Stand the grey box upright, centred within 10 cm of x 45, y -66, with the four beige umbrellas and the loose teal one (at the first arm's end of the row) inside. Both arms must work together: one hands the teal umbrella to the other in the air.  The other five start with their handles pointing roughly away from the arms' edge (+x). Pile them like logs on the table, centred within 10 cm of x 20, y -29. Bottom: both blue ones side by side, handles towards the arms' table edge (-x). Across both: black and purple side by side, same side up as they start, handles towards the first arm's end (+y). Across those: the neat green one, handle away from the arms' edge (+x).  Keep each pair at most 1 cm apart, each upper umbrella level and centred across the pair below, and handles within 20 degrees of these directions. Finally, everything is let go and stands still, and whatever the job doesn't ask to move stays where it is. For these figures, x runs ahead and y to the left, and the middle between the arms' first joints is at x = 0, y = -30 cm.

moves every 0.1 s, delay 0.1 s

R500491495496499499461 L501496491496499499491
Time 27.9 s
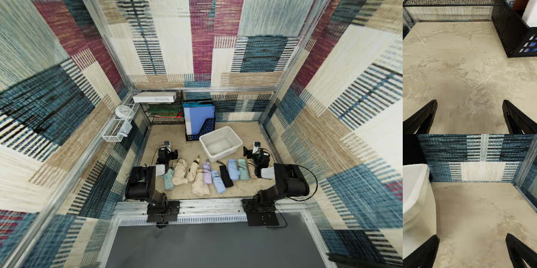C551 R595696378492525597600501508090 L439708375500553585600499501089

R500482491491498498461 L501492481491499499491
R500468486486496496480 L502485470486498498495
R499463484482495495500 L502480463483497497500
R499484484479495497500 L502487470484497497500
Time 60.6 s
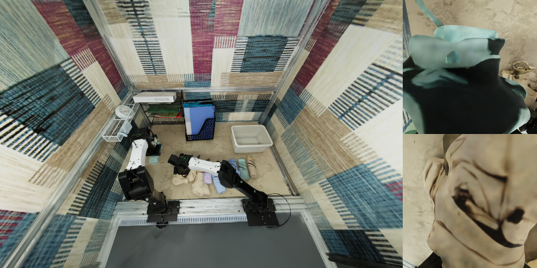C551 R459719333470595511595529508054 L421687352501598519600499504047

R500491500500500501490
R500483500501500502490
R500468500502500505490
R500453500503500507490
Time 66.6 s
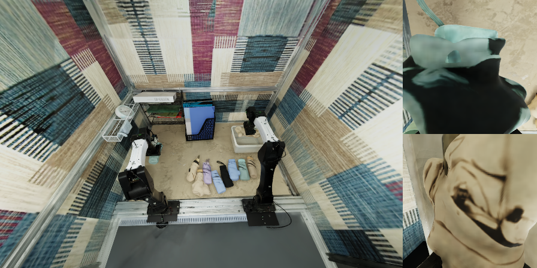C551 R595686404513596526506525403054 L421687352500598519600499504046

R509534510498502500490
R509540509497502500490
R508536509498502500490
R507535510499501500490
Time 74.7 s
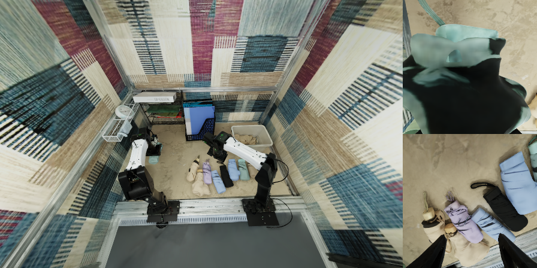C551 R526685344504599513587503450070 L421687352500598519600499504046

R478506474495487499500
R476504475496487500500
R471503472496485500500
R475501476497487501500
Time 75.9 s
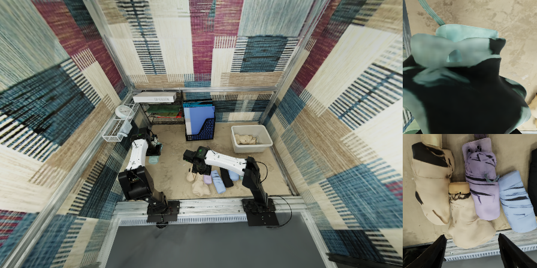C551 R501695322503600502599498484070 L421687352500598519600499504046

R490497485498492500500
R492496488498493501500
R493495490498494501500
R495495489498494500500
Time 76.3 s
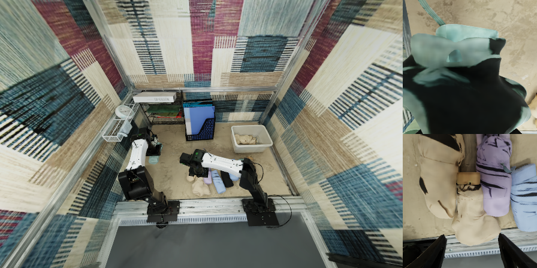C551 R498697319502600501599498490070 L421687352500598519600499504046

R494495490499494500500
R494496489499494500500
R496496490499495500500
R498495492499496500500
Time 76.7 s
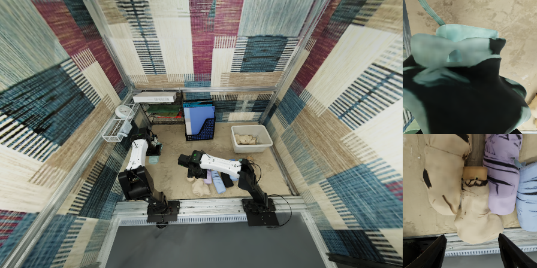C551 R495697317501600500600499493070 L421687352500598519600499504046

R500494494499497500500
R500493495499497500500
R501493495
R501493496
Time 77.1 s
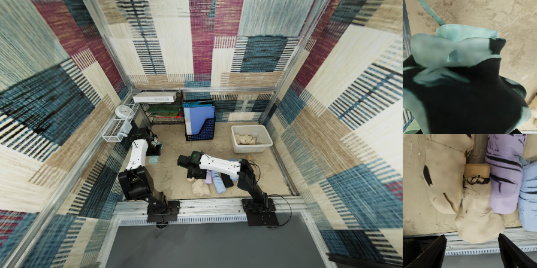C551 R495697316501600500600499494070 L421687352500598519600499504046

R502494496
R501494496
R501496497
R501497498
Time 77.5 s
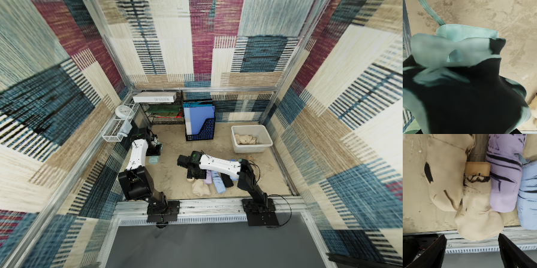C551 R495696315502600499600498496070 L421687352500598519600499504046

hold
hold
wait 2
R502504496501500501509
R505510492500499501509
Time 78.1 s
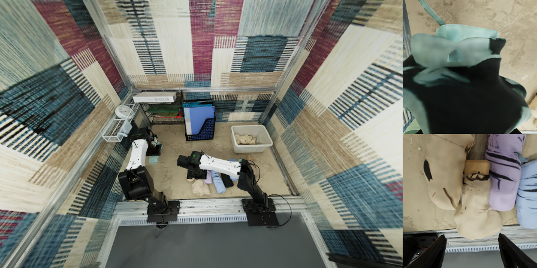C551 R495696315502600499600498497072 L421687352500598519600499504046

R507518489500499501505
R504519490501499503500
R498519495502500505500
R494520500502501506500
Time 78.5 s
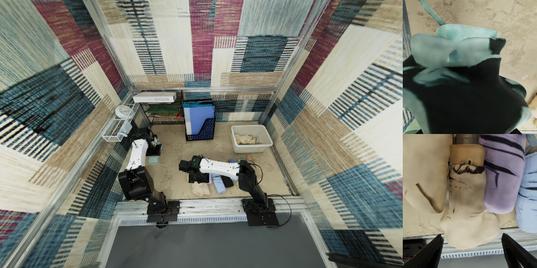C551 R499704311507600497600493499079 L421687352500598519600499504046

R492521503502501506500
R493520503502501506500
R494518503502501505500
R495516503502501504500
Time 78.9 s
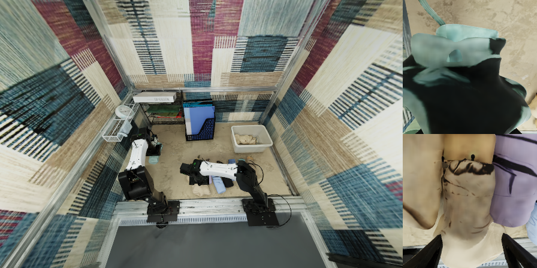C551 R499712311505600498600495500079 L421687352500598519600499504046

R495513503502501504500
R496512502501501503500
R498512502
R498512502
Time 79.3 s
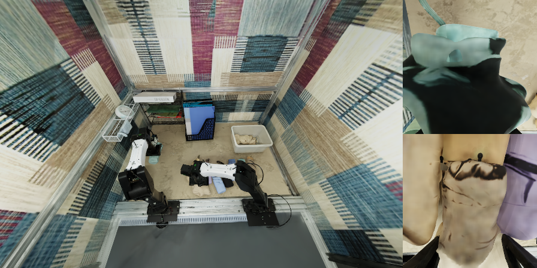C551 R498715311503600498600497500079 L421687352500598519600499504046

R499514502
R499515502
R500514502
R500513502
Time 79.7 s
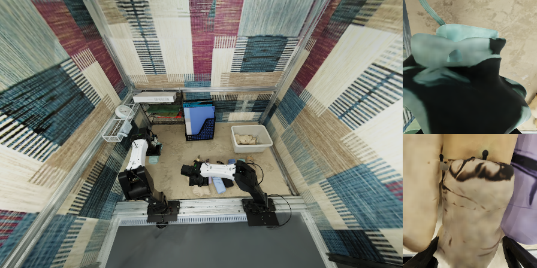C551 R497717311501600498600498500079 L421687352500598519600499504046

R500511503
R500510503
R501510503
R501510503
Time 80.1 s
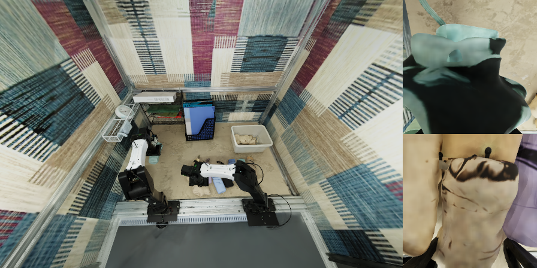C551 R497717311501600498600499500079 L421687352500598519600499504046

R501509503
R501507503
R501505503
R502504502
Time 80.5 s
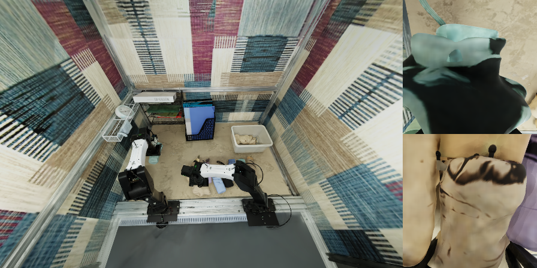C551 R497719311501600498600499499079 L421687352500598519600499504046

R502503501
R502500501
R501498501
R500497501
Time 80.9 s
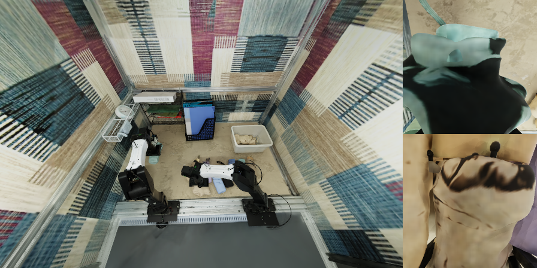C551 R497720311501600498600499499079 L421687352500598519600499504046

R500497500
R500497500
R500497500
R500497500
R500497500
R500498500
R500498500500500500462
R500498500500500500462
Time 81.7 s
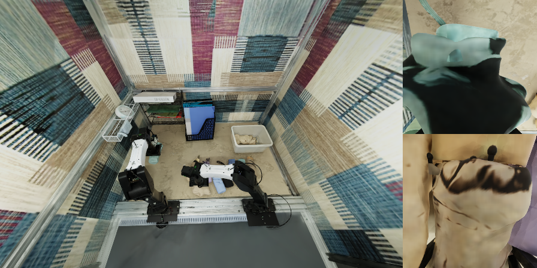C551 R498720311502600499600498499071 L421687352500598519600499504046

R499498500500500501479
R499498500500500501484
R499498500500500501484
R499498500500500501484
R499490500
R499482500
R499467500
